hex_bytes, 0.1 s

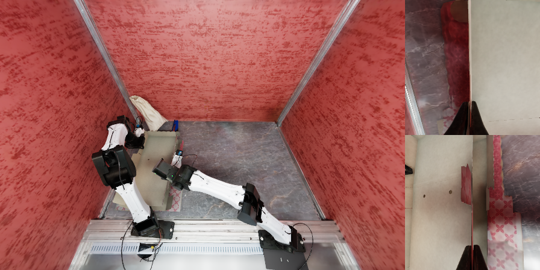R -160 667 302, -34 77 54, 91 42 -2, 2. L -374 698 469, 10 98 17, 99 -10 -3, 2. Camera 800, 1 77 63, 100 -1 0

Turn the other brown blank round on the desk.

800800800800800800FFF800800800800800800FFF
